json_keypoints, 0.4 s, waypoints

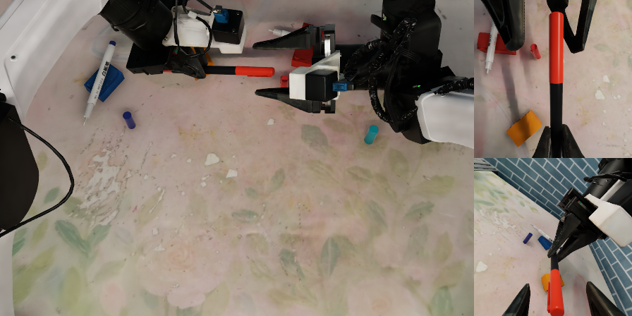R 376 -14 119, 5 99 -13, 79 4 61, 55. L 392 72 98, -12 -50 -86, -98 21 1, 10. Camera 4 -1 855, 33 3 -94, 0 -100 -3
{"right": {"points": [370.7, -133.3, 134.6, 346.6, -16.0, 96.3, 405.8, -12.8, 142.3]}, "left": {"points": [406.1, 131.7, 201.4, 377.2, 75.2, 98.5, 406.4, 68.9, 98.1]}}

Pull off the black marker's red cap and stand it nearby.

{"right": {"points": [366.7, -131.9, 135.7, 359.1, -13.7, 110.3, 385.1, -12.3, 130.5]}, "left": {"points": [406.4, 131.6, 201.8, 382.4, 74.0, 98.8, 401.9, 69.8, 98.5]}}
